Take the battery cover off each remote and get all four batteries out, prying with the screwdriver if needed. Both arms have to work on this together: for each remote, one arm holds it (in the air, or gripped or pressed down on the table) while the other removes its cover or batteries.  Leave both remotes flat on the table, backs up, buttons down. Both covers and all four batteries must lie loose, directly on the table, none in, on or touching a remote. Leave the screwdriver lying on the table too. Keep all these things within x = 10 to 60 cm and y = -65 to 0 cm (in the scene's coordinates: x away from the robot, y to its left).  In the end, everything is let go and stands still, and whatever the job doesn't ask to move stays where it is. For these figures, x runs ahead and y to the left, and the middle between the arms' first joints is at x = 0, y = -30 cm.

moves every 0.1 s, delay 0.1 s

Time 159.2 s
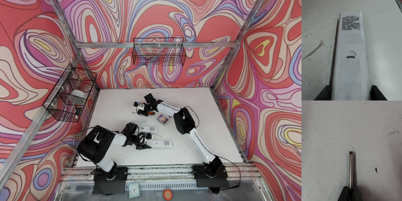C551 R470722398427568504505499600004 L498720332582557503503500400049

R507502498498502497497 L494511497497498506490
R506502498498502497497 L494511497497498506490
R506501498498502497497 L494511497497498506490
R505501498498502497497 L494511497497498506490
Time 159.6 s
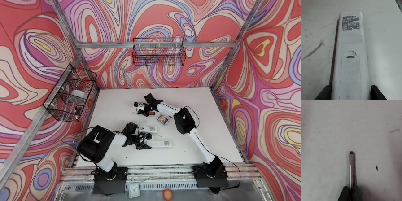C551 R471722398427568504506500600004 L498720332582557503503500400049

R506501499498502497497 L494511497497498506490
R505501499498502497497 L494511497497498506490
R505501499498502497497 L494511497497498506490
R504493499498502498497 L494511497497498506490
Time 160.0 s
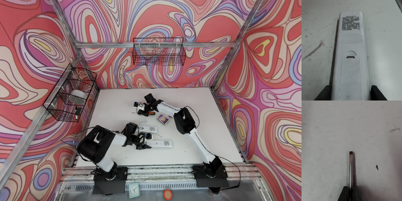C551 R471722398427569504506500600004 L498720332582557503503500400049

R504486499498502498497 L494511497497498506490
R504472499498502498497 L494511497497498506490
R504459499 L494511497497498506490
R512443489500501497497 L494511497497498506490
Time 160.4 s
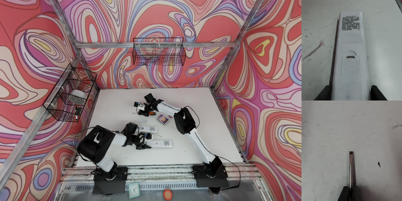C551 R473722396430572502507504600004 L498720332582557503503500400049

R518428480502500497497 L494511497497498506490
R514431485504499500497 L494511497497498506490
R511429487508498503497 L494511497497498506490
R510436486509498504497 L494511497497498506490
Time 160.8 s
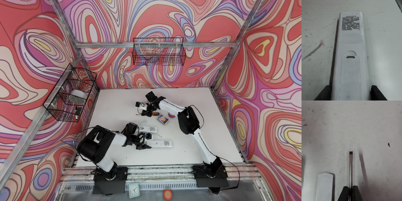C551 R480711390437577499508508599004 L498720332582557503503500400049

R516446478507498502497 L494511497497498506490
R516447477508497502497 L494511497497498506490
R515446477509496503497 L494511497497498506490
R515446477509496503497 L494511497497498506490
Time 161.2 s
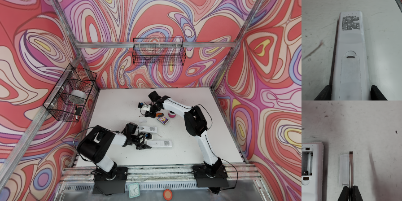C551 R489706379442581496508510599004 L498720332582557503503500400049

R516452476509497503497 L494511497497498506490
R517457475509497503497 L494511497497498506490
R518462474508497503497 L494511497497498506490
R518465475508496503497 L494511497497498506490
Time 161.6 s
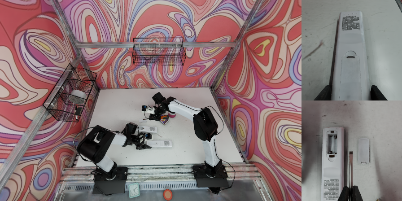C551 R499701368446584495506510599004 L498720332582557503503500400049

R517468475508496503497 L494511497497498506490
R518471474508496503497 L494511497497498506490
R518475474508496503497 L494511497497498506490
R518478474508497503497 L494511497497498506490
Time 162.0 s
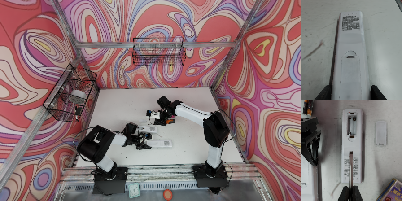C551 R509699357450586493504511599004 L498720332582557503503500400049

R517481476507497503497 L494511497497498506490
R517485477507497503497 L494511497497498506490
R516488478507496503497 L494511497497498506490
R516491477507496502497 L494511497497498506490
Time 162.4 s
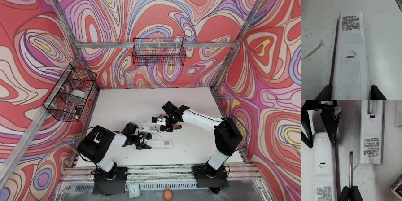C551 R519700345454588491503512599004 L498720332582557503503500400049

R513493479507496503497 L494511497497498505490
R510494482507497503497 L494511497497498506490
R507495488507497504497 L494511497497498506490
R502493494508498505497 L494511497497498506490
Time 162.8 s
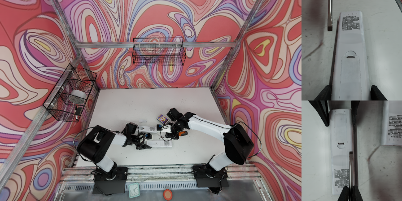C551 R527704335459590489501513599004 L498720332582557503503500400049

R497491499508498506497 L494511497497498506490
R492492503509498507497 L494511497497498506490
R487492507508498507497 L494511497497498506490
R485493509508499507497 L494511497497498506490
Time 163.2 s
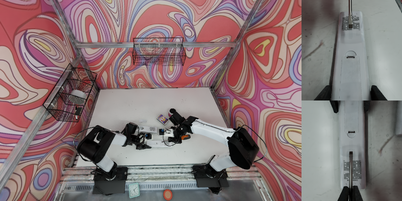C551 R530707331460591489500512599004 L498720332582557503503500400049

R484492511508499508497 L494511497497498506490
R485493510507499507497 L494511497497498505490
R485494510507500507497 L494511497497498506490
R484494510506500507497 L494511497497498506490
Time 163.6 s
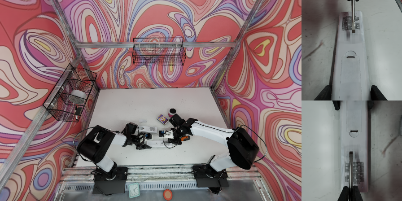C551 R530709331460591490499511599004 L498720332582557503503500400049

R485493510506500507497 L494511497497498506490
R485490511506500507497 L494511497497498505490
R486489512505500506497 L494511497497498506490
R486488511505500506497 L494511497497498506490
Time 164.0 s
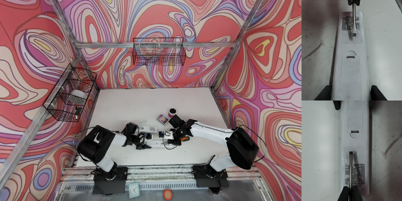C551 R529710330459591490498510599004 L498720332582557503503500400049

R487488511505500506497 L494511497497498506490
R487488511505500506497 L494511497497498506490
R487489510505500506497 L494511497497498506490
R489489509504500505497 L494511497497498506490
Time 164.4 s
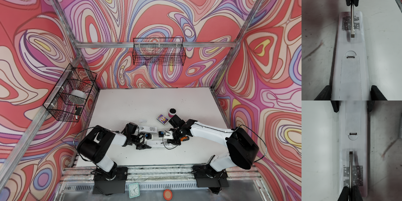C551 R528710331458590492498508600004 L498720332582557503503500400049

R492491506503500504497 L494511497497498506490
R495493504501500503497 L494511497497498506490
R498496501 L494511497497498506490
R499498499 L494511497497498506490
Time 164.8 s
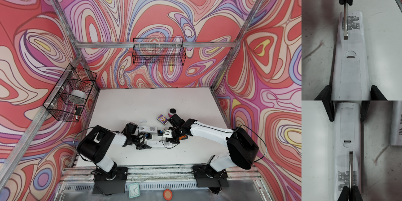C551 R526708333455589494498505600004 L498720332582557503503500400049

R500498499 L494511497497498506490
L494511497497498506490
L494511497497498506490
L494511497497498506490
L494511497497498506490
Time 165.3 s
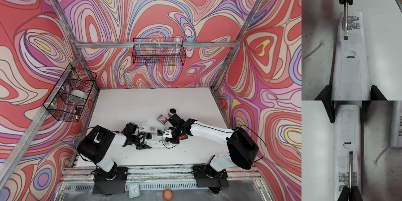C551 R526708333454589494498506600004 L498720332582557503503500400049

L494511497497498506490
L494511497497498506490
R498505498 L494511497497498506490
R496509498 L494511497497498506490
R496509498 L494511497497498505490
R496513498 L494511497497498505490
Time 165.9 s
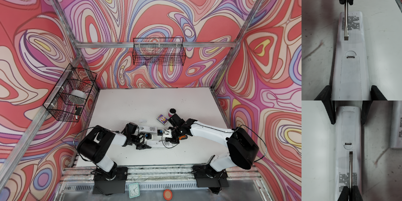C551 R525707333453588494497505600004 L498720332582557503503500400049

R497517497 L494511497497498506490
R498520497 L494511497497498506490
R500519497499501497497 L494511497497498506490
R502517498499501497497 L494511497497498506490
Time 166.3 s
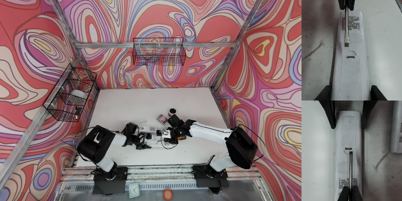C551 R523709333453588494497505600004 L498720332582557503503500400049

R502516499499501497497 L494511497497498506490
R506518498499502496497 L494511497497498506490
R509520496498502494497 L494511497497498506490
R510519495498502494497 L494511497497498506490
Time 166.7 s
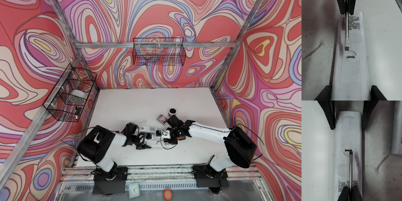C551 R523710332453588494497505600004 L498720332582557503503500400049

R508517497499501495497 L494511497497498506490
R508516497499501495497 L494511497497498506490
R507515498499501495497 L494511497497498506490
R506515498499501495497 L494511497497498506490
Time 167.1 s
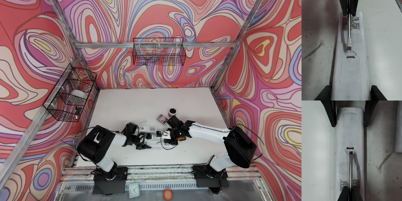C551 R523710332453588494497506600004 L498720332582557503503500400049

R506515498499501495497 L494511497497498506490
R506513499499501496497 L494511497497498506490
R504507500 L494511497497498506490
R503504500 L494511497497498506490
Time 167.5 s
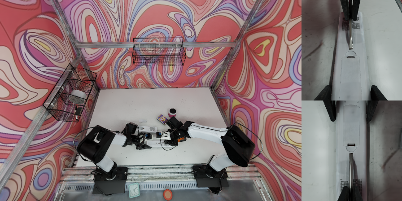C551 R524713332455589493498507600004 L498720332582557503503500400049

R503503500 L494511497497498506490
R503503499 L494511497497498506490
R503503499 L494511497497498506490
R503503499 L494511497497498506490
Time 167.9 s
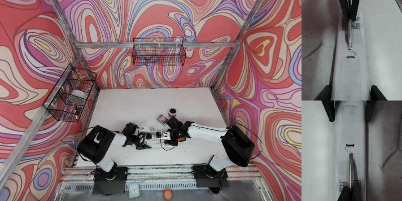C551 R524714332455589493498507600004 L498720332582557502503500400049

R503503499 L494511497496498506490
R503503499 L494511497497498506490
R503503499 L494511497497498506490
R503502498 L494511497497498506490
R503502498 L494511497496498506490
R503502498 L494511497497498506490
R503502499 L494511497497498506490
R503502499 L494511497497498505490
R503502498 L494511497497498506490
R502502498 L494511497496498506490
R502502498 L494511497496498505490
R502501498 L494511497497498505490
R502501498 L494511497497498505490
R501504498 L494511497497498506490
R500507498 L494511497496498506490
R495506499500499501497 L494511497496498505490
R491507498 L494511497496497505490
R488502499501498503497 L494510497496497505490
R486498500502498505497 L494510497496497506490
R485494501502498506497 L494510497496497505490
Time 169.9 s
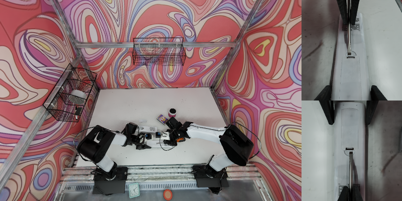C551 R523714332454589494498506600004 L498720332582557502502501400049

R483491503503497508497 L494510497496497505490
R485493503503497515497 L494510497496497505490
R487496503503497522497 L494510497496497505490
R487495503503497521497 L494510497496497505490
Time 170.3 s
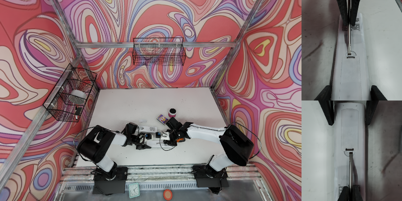C551 R523715332450586494499506600004 L498720332582557502502501400049

R487495502503496522497 L494510497496497505490
R489494503504496522497 L494510497496497505490
R490495503505495522497 L494510497496497505490
R490493503505495521497 L494510497496497505490
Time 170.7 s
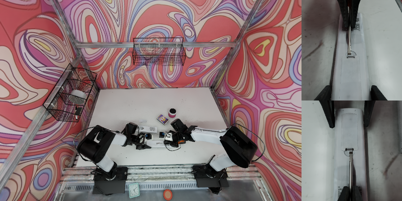C551 R523717332436576494499507600004 L498720332582557502502501400049

R490492503505495519497 L494510497496497505490
R491492503505496518497 L494510497496497505490
R490492502505495518497 L494511497496497505490
R490491502505496514497 L494510497496497505490
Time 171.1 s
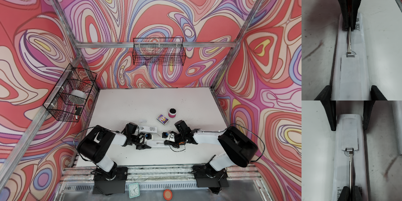C551 R523717332426567494498506600004 L498720332582557502502501400049

R491491502504496510497 L494510497496497505490
R491492503505497507497 L494510497496497505490
R491492503504497507497 L494510497496497505490
R491492503504497506497 L494510497496497505490
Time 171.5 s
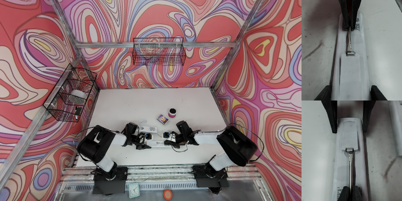C551 R523717332424564494497506600004 L498720332582557502502501400049

R491492503504496506497 L494510497496497505490
R491492503504497506497 L494511497496497506490
R491492503504497506497 L494510497496497506490
R498494502503498501497 L494510497496497505490
R506495501501499497497 L494510497496497505490
R509492501501499494497 L494511497496497506490
R512489500501499492497 L494511497496497506490
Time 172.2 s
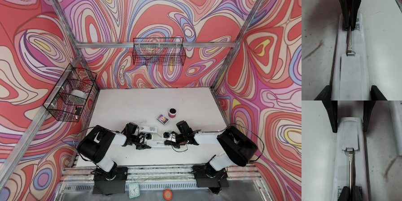C551 R524717331426566493497507600004 L498720332582557502502501400049

R523485501502499491497 L494511497496497506490
R532480503503498492497 L494510497496497505490
R534477505504498494497 L494511497496497506490
R534474505505496496497 L494511497496497506490
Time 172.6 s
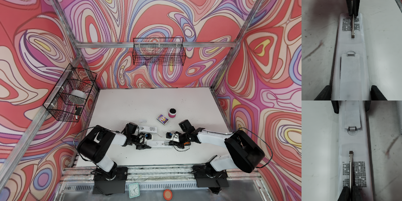C551 R535716330436576493502511599004 L498720332582557502502501400049

R533472505506494497497 L494510497496497506490
R529470507507494498497 L494511497496497506490
R515473507508493501497 L494511497496497506515
R502478506508493504497 L494511497496497506515
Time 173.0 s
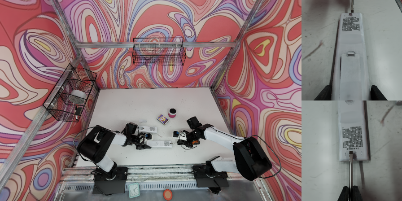C551 R548713330443582491503513599004 L498720332582557502502501400050

R494481507508494506497 L494511497496497506514
R491481512509496507497 L499503500
R489480516510497507497 L499503501
R489480517511497508497 L499504501
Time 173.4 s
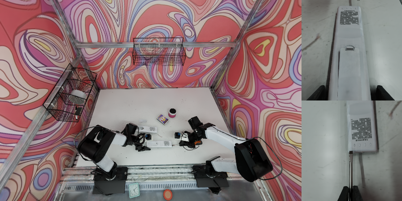C551 R549713328445583488499514599004 L496722331580559502504498400063

R489482516510498508497 L500494501500499510500
R491487511507499507497 L502484501500499517500
R493492506503499505497 L502485502501499515500
R495495503501499503497 L507481504502500515500
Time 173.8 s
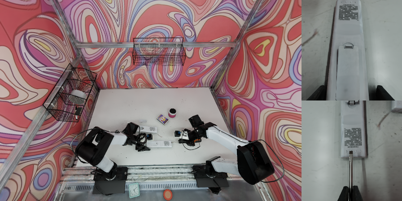C551 R547709331441580493497506600004 L495721329571570500505495400063

R497497502 L514478508504500513500
L519474510505501511500
L521474512507501507500
L522475514507500503500
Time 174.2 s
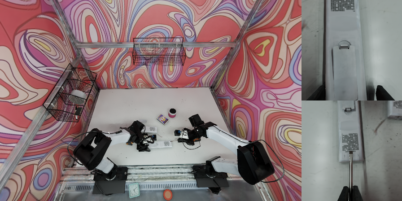C551 R546708332439579494496505600004 L495720328556583497504493400063

R501502499 L523476514507500501500
R501502499 L525476515507501499500
L526478515507501498500
L527478515507501498500
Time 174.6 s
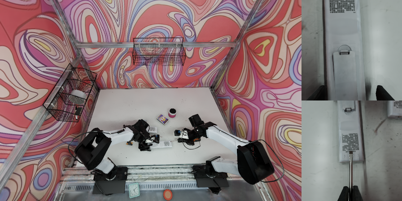C551 R546708332439579493496506600004 L497719329548588497504494400063

L528477515507501497500
L526477515507501494500
L524478514507501492500
L522479513506501491500
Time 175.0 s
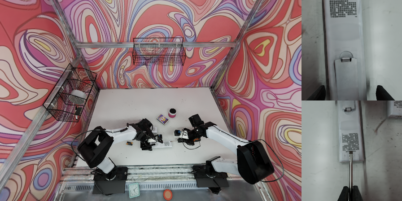C551 R546708332439579493496506600004 L498718329543590497504495400063

L523479513507501490500
L524478513507501490500
L525478514507501489500
L523479514507501489500
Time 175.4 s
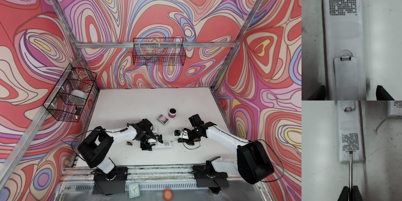C551 R546708332439579493496506600004 L499717329543590498504496400063

L518483511506501491500
L512488506503501493500
L508491502502501495500
L505494500501501497500
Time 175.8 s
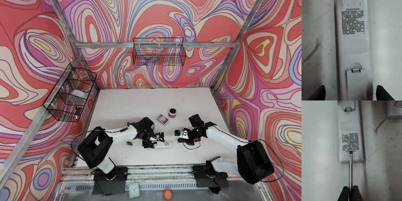C551 R546708332439579493496506600004 L503714333548588502504500400063

L503496499
hold
hold
hold
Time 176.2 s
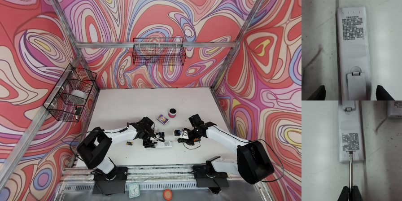C551 R546708332439579493496506600004 L504713332550587502503501400063

hold
L500504497499500500476
L502507495499500500476
L502508495499500500486
L500511495
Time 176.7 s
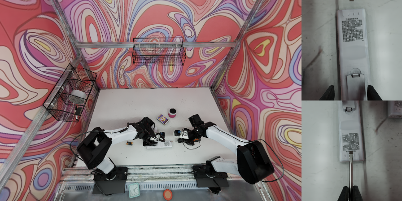C551 R546708332440579493496506600004 L505713332551586503503501400040

L497514495
L496517495
L495519494498500503500
L492520493497500504500
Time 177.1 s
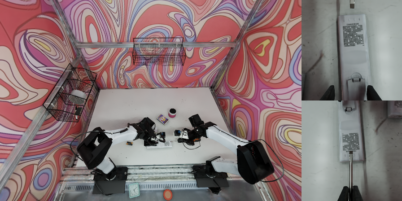C551 R546708332440579493496506600004 L506713333552585504503503400039

L490521492496499505500
L489520492496499506500
L490518493497499505500
L491517493497500505500
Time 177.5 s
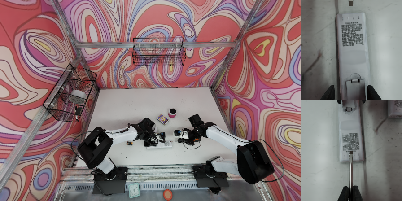C551 R546708332440579493496506600004 L506714332552585503503502400039

L491517494497500505500
L491517494497500505500
L491516494497500505500
L492514495498500504500
L494509497
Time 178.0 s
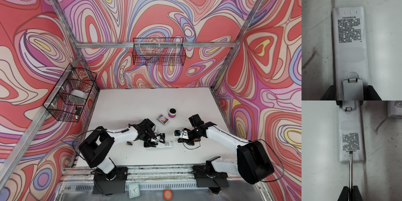C551 R546708332440579493496506600004 L505717331550587501503500400039

L496505499
L496505499
L495505499
L495505499500499503495
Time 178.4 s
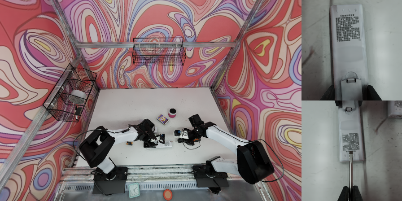C551 R546708332440579493496506600004 L505717331551586501503500400039

L495505499500499502495
L495505499500499503494
L495505499500500503494
L494505498499500503494
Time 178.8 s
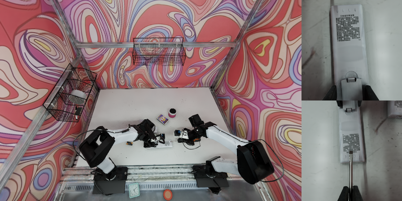C551 R546708332440579493496506600004 L505717331551586502503500400032

L494505498499499503494
L494505498499499503494
L494505498499499503494
L494505497499500503494
